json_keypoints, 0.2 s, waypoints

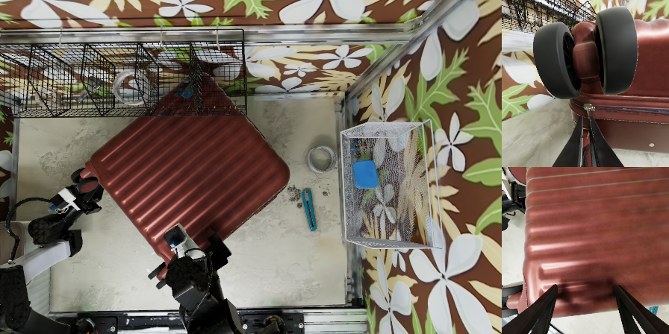R 320 -104 259, 48 31 -82, 54 -84 0, 76. L 476 205 117, 69 -72 8, -72 -70 0, 7. Camera 449 -241 933, 7 0 -100, -2 -100 0
{"right": {"points": [261.9, -141.2, 357.5, 293.9, -63.2, 259.5, 345.5, -144.6, 259.0]}, "left": {"points": [392.9, 291.3, 107.4, 466.6, 196.0, 116.5, 486.0, 214.9, 116.5]}}

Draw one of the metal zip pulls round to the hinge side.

{"right": {"points": [259.4, -145.8, 354.2, 288.3, -71.2, 252.7, 338.2, -153.1, 252.0]}, "left": {"points": [428.8, 308.9, 104.4, 494.8, 209.0, 117.3, 510.5, 221.3, 117.0]}}
